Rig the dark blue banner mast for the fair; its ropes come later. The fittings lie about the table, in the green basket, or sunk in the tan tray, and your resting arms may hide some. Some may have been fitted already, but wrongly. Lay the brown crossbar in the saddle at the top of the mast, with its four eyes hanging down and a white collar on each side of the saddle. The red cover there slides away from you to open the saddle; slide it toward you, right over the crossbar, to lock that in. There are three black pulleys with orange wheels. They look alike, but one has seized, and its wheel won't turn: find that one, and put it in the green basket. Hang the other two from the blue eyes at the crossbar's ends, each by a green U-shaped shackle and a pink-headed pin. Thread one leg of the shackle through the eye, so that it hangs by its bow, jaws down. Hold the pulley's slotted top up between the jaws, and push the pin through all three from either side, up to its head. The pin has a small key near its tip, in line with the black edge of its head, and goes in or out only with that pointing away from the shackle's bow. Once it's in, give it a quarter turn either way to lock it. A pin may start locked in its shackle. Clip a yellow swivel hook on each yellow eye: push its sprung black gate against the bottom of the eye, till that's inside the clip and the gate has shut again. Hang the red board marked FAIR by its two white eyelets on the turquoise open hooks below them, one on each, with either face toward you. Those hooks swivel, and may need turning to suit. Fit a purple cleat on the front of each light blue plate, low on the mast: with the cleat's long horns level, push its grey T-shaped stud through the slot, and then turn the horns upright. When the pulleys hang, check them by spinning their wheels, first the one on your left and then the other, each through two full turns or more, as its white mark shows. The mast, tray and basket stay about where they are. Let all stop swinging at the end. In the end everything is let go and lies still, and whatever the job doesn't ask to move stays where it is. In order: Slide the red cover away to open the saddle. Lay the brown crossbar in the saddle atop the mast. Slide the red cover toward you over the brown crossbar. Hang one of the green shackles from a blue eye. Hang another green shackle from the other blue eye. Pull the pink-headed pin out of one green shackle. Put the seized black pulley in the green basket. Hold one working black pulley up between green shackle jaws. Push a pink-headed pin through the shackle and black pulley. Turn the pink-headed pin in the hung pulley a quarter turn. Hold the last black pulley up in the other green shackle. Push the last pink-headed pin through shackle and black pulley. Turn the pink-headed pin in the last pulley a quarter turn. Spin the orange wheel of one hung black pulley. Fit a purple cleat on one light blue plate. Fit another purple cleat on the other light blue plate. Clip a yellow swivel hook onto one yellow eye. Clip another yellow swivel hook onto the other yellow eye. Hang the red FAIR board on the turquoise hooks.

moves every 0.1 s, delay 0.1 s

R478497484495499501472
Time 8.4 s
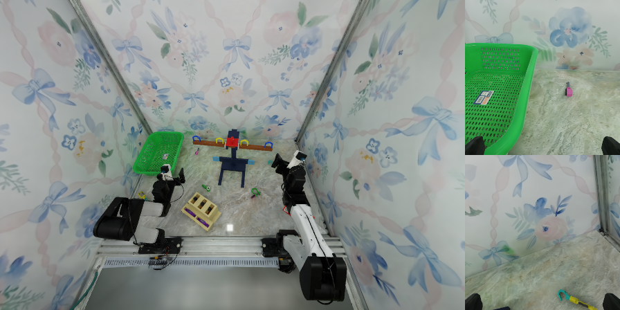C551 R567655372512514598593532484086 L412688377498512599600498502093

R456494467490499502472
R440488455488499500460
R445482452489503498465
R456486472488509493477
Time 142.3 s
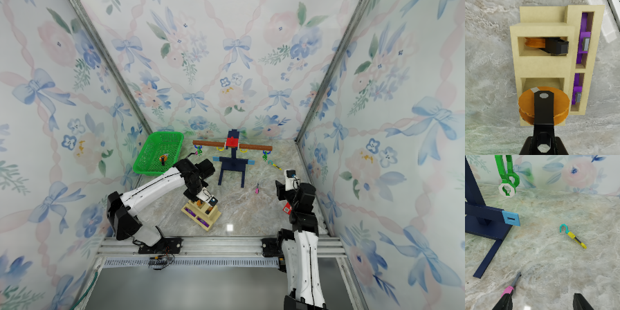C551 R559669346486542590599500516047 L456683330500600501443501418016

hold
R475505499499490500500 L500496505497485496490
R449509498499481500500 L500492509494470494490
R430513497499475500500 L499488512491458491490
R428516497499476500500 L500489511488452491490
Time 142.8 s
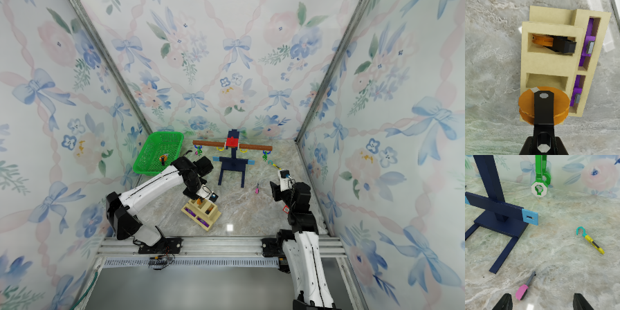C551 R544671345467543584593499537047 L455679333506600500462502408016

R434514500500479500500 L501493508485451492490
R435510503501480501500 L502494507482450492490
R434507505502480501500 L503496508481449491490
R431505505504478502500 L503496509481449491490
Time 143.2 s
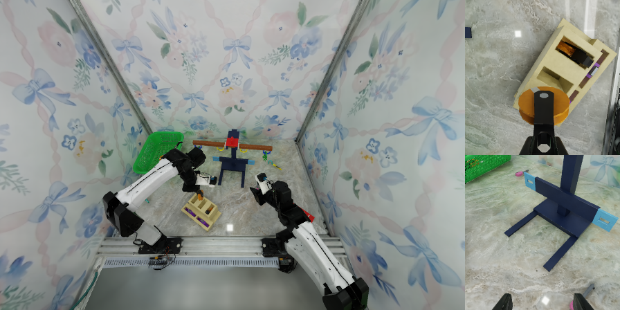C551 R521677343445547569578500562047 L454675337517598494510492401016

R429503504504477503500 L503502510480449491490
R427499503505476504500 L504507512479449491490
R424494502506474505500 L505513514478450491490
R419484502508471508500 L506517515478450490490
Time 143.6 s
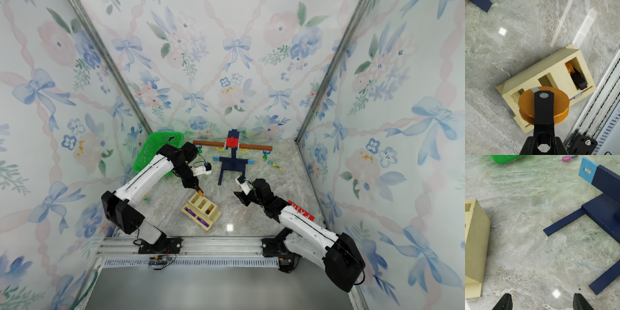C551 R496688342430554548558502582047 L452674341531595490559472424016

R419482502508471508500 L506520516477452490490
R422485500508471508500 L506520517477453490490
R438486498507476507500 L508516516482462491490
R455488497506481506500 L508514512485470492490
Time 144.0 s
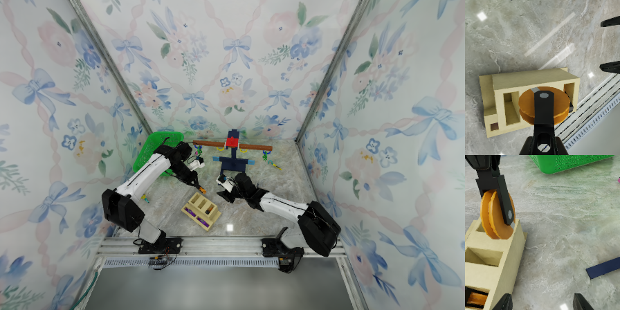C551 R476688343420551531537502593047 L451678344542590489581458459016

R474487496505488505500 L508511508490482494490
R485488497503492505500 L507509506493489496490
R491490497502495504500 L505508504496495497490
R493492498502496503500 L504508503497497498490
